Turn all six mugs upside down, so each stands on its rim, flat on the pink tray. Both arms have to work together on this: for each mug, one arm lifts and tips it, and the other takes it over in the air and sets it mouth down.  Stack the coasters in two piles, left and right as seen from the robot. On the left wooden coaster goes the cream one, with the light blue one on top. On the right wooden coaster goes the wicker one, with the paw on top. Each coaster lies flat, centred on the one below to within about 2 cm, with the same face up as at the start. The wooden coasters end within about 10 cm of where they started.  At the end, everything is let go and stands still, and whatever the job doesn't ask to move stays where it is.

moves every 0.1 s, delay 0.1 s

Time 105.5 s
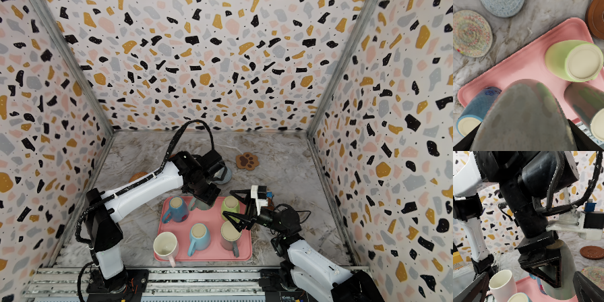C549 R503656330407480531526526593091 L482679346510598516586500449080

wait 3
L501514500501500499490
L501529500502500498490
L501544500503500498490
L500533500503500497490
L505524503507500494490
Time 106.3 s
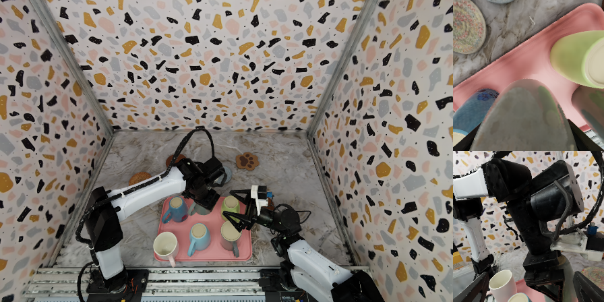C549 R503656330407479531526526593091 L480690345506599513586501449080

L508522506509500492490
L506529504509500493490
L505531503507500495490
L507528504507500495490
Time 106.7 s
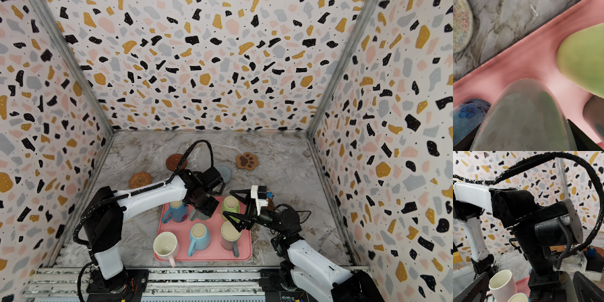C549 R503656330407479531526526593091 L480703345508598516586501449080

L508521505507500495490
L507518504506500496490
L505515503505500497490
L504513502504501498490
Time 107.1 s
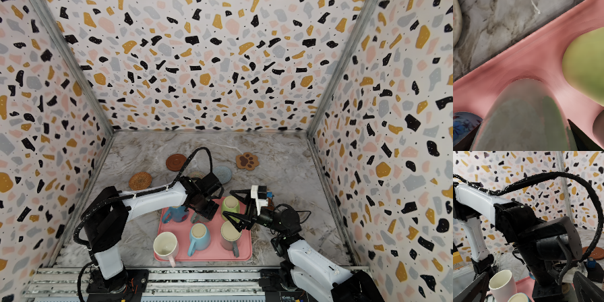C549 R503656330407479531526526593091 L481708346512597519587499450080

L502511500
L501510499
L500509498501501501514
L500509497501501501512
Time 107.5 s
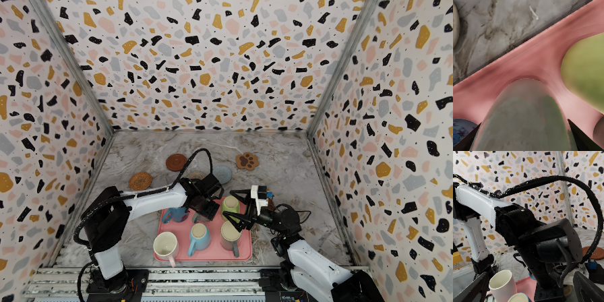C549 R503656330407479531526526593091 L482709347514597521587498450080

L499509496501501502511
L498509495
L495510495
L495509495
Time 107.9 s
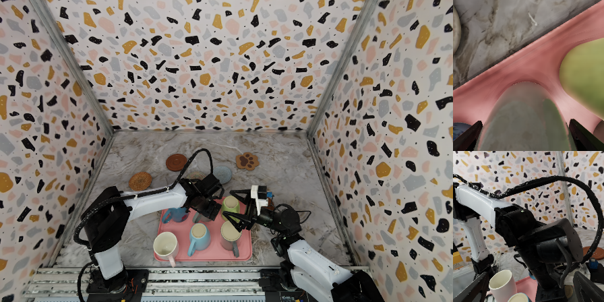C549 R503656330407479531526526593091 L483709347515596523587498450091

L496484497
L498459498
L496439496
L494425495501501499500
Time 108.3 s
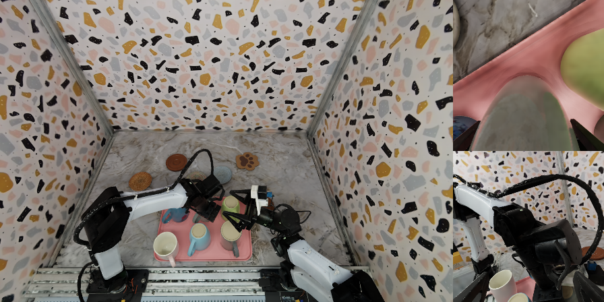C549 R503656330407479531526526593091 L482707347513597522586500449091

L478427482501504498460
L465434471500506499460
L457451465500508499460
L457466465500509500480
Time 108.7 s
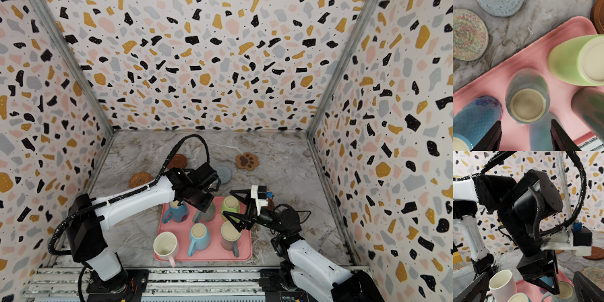C549 R503656330407479531526526593091 L479686344517595525585499447047

L458480466499510501489
L460489467499510501500
L461492467500511499500
L462494468501510498500
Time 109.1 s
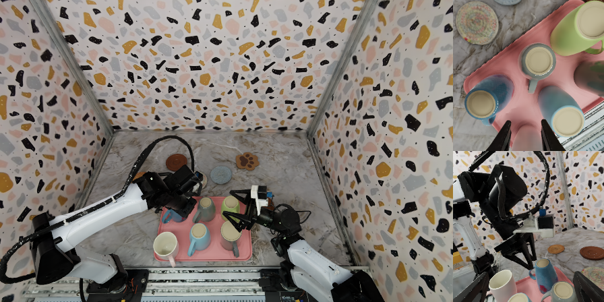C549 R503656330407479531526526593091 L467679335519595526581499441032

L464498468502511498500
L466503470502511498500
L468508471501510498500
L478505479501508499500
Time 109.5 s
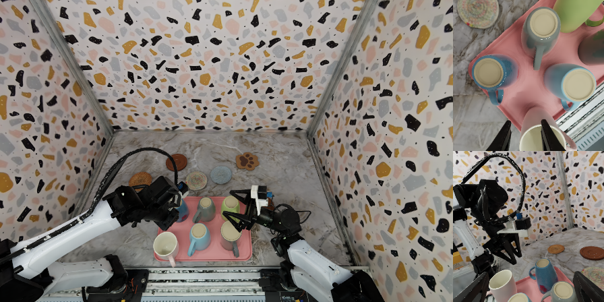C549 R503656330407479531526526593091 L455680326524593527576500435032

L484505483501507499500
L487507486501507499500
L487510486500507499500
L489506488501506498500
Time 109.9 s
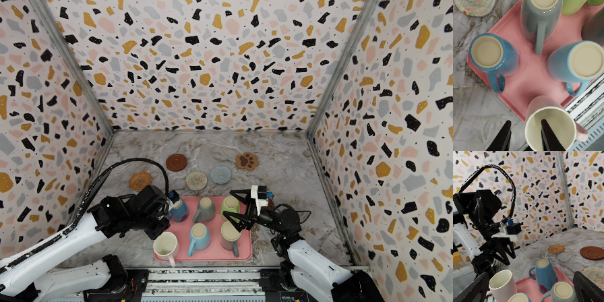C549 R503656330407479531526526593091 L447683320525593527572501431032

L492503490501505497500
L494502492501505497500
L495502493500504498500
L496502493500504498500
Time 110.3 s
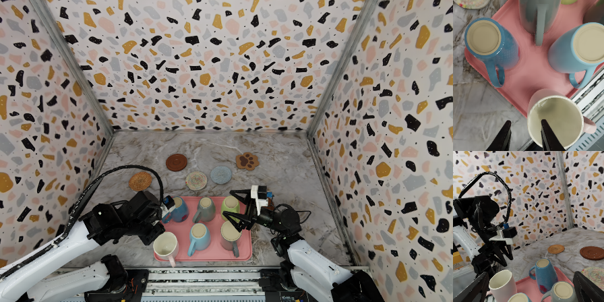C549 R503656330407479531526526593091 L445685318526592528571501429032

L496502493500504498500
L496503493500504498500
L498500494500503498500
L500499496500503498500
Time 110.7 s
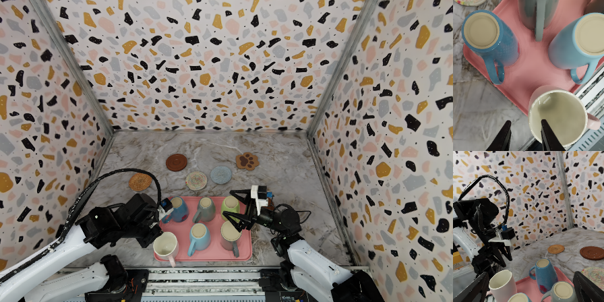C549 R503656330407479531526526593091 L443686317527592528569501428032

L500498497500502498500
L501498497500502498500
L501498497
L501498497
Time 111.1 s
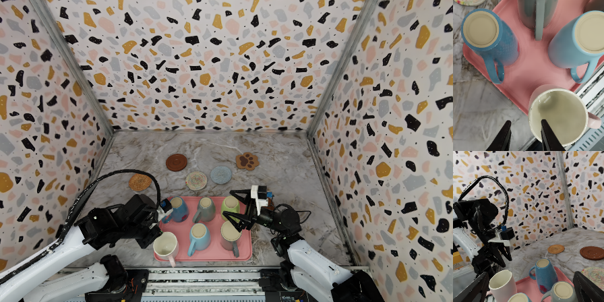C549 R503656330407479531526526593091 L443686317527592528569502428032

L501499497
L500499498
hold
hold
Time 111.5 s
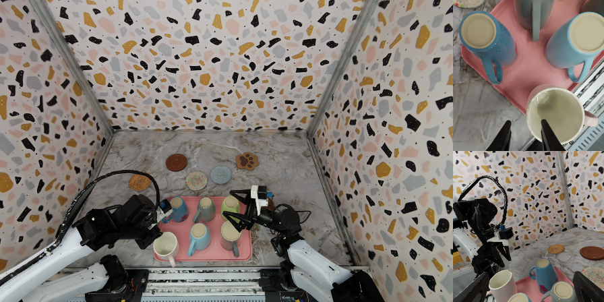C549 R503656330407479531526526593091 L443686316529591528568500427032

hold
hold
L500515499
L500530499
L500533499
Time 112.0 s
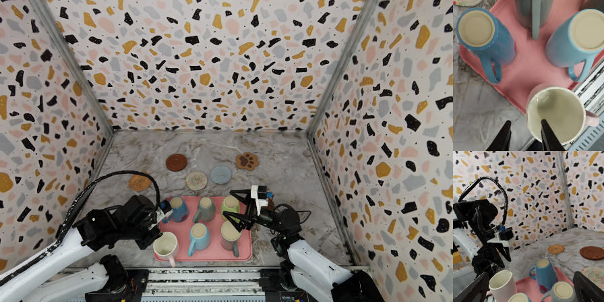C549 R503656330407479531526526593091 L442688315529592527568500426032

L504529503
L508523506503500496500
L509518507504500496500
L507515505503500497500
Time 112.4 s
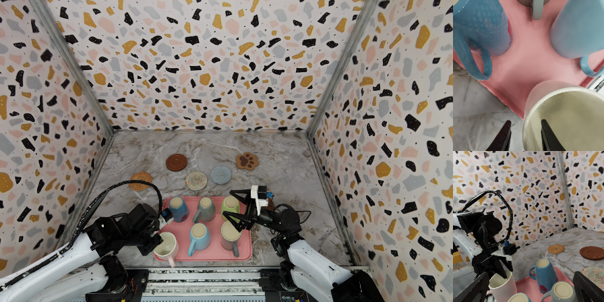C549 R503656330407479531526526593091 L441700314527593525568500426032

L506509505502500498500
L504506504
L504503503502499499468
L503502502501500499468
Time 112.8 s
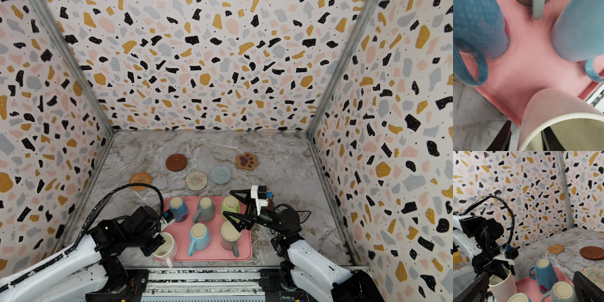C549 R503656330407479531526526593091 L442703315529592526568499426022

L501502502501499500487
L500502501501499501490
L501502501501500501490
L500502502501499501490
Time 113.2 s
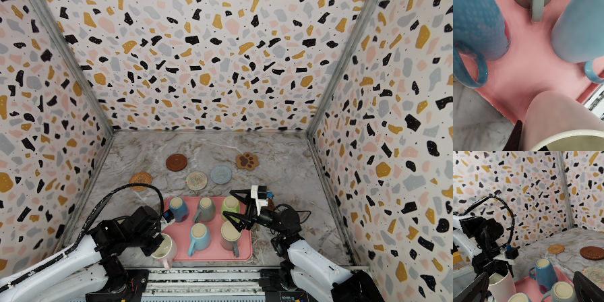C549 R503656330407479531526526593091 L443703315530592527567499426010

L500487502
L500471502
L501456501
L504458502
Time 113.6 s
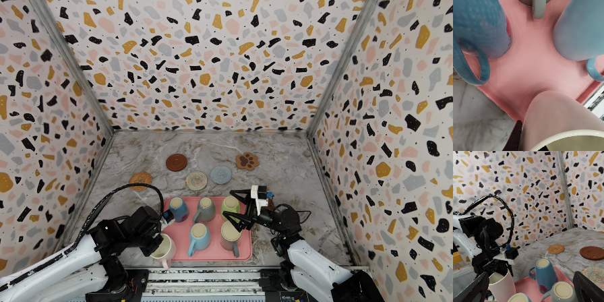C549 R503656330407479531526526593091 L442701315527593526568501426010

L506453504502498494490
L506452502500497492490
L506446502499496491490
L512448505499492484490
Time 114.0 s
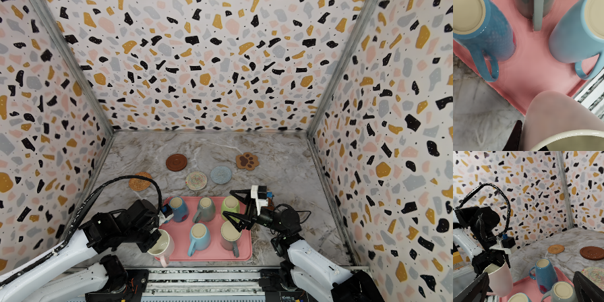C549 R503656330407479531526526593091 L442691316527592527568501427010

L516455506498489480490
L518464506496487477490
L521464507496487474490
L524460509497487470490
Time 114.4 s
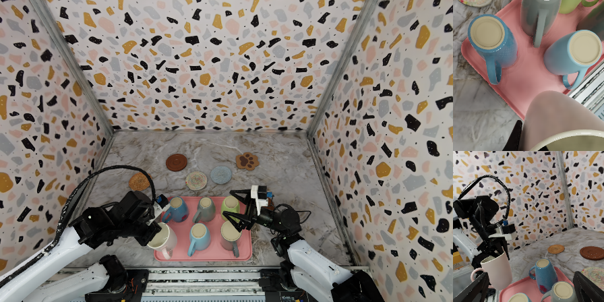C549 R503656330407479531526526593091 L444683317534590526576490436010

L528456512499488468490
L531454514499489466490
L532455515499490466490
L532456515499491465490
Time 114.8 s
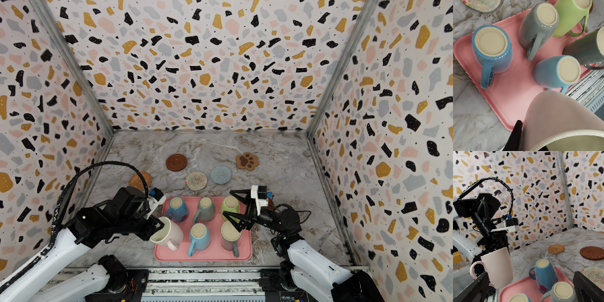C549 R503656330407479531526526593091 L448679319548584527581470450010

L532457514499491465490
L532459513498493465490
L532460514498494465490
L532459515498495465490
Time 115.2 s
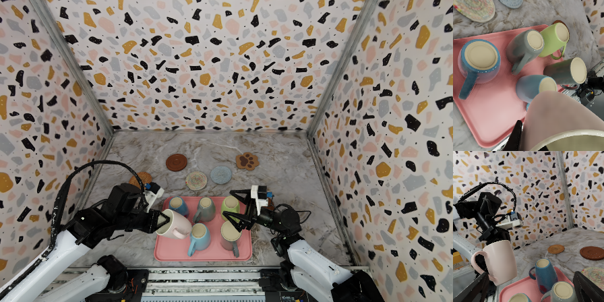C549 R503656330407479531526526593091 L453675322562573529577448463010

L532457515498496464490
L533455515499497463490
L533454516499498463490
L532454516500500463490
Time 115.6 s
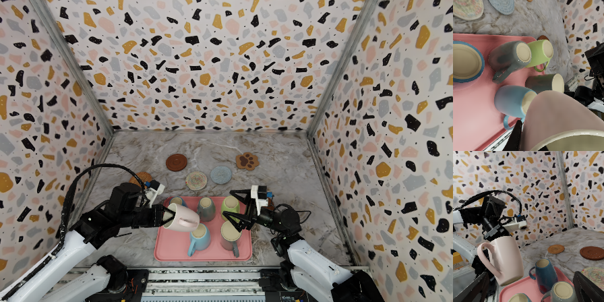C549 R503656330407479531526526593091 L460675326576558529564426480010

L532452517500501463490
L532454517500503463490
L532454517500505463490
L530454516501506464490
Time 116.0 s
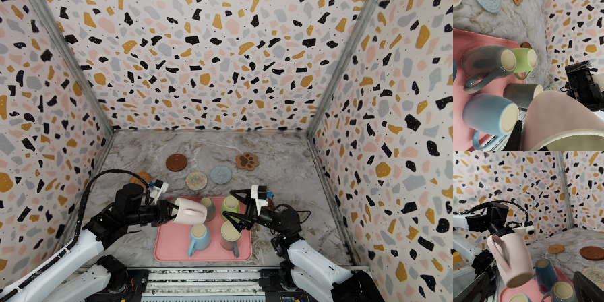C549 R503656330407479531526526593091 L466675330586544527547412492010

L529452515503507465490
L522449510508507472490
L519449508510508474490
L518450506511508476490
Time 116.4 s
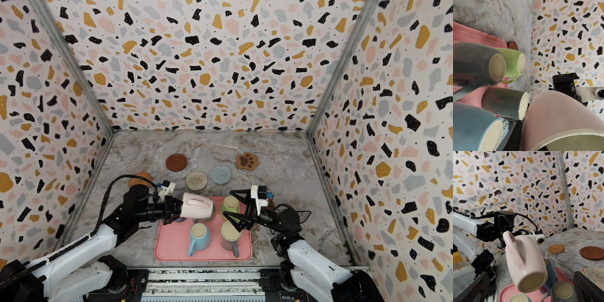C549 R503656330407479531526526593091 L472676334593528524528404504010

L517457505510509478490
L512460503510507482490
L511459501511507483490
L511459500512507484490
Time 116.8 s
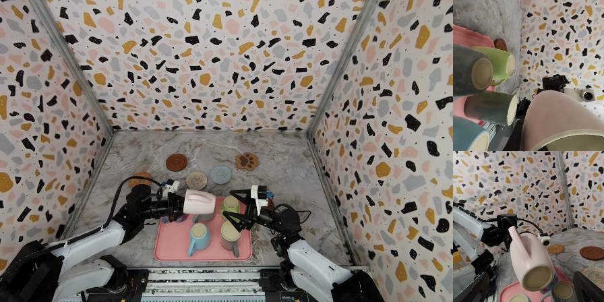C549 R503656330407479531526526593091 L476675337596518521517402508010

L511464501511508485490
L511468501510507485490
L510468501510507486490
L508466499512506487490
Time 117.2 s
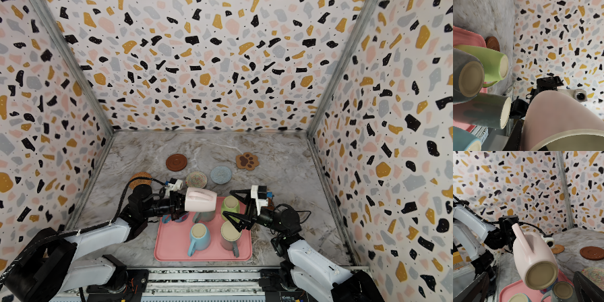C549 R503656330407479531526526593091 L478675338597512519510401510010

L506463498513506489490
L504463496514505490490
L504466496513504491490
L503469497512504492490
